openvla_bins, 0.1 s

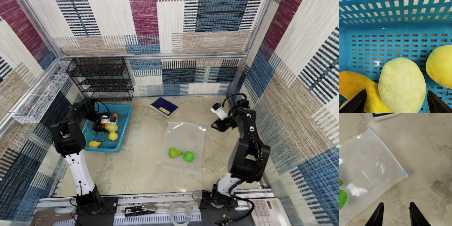R 267 67 866, -44 18 88, 77 -42 48, 36. L -412 86 1001, 37 47 80, -7 87 -48, 85. Camera 883, -2 -62 -79

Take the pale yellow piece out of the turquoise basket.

128 128 128 128 128 128 100 129 129 130 128 128 128 237
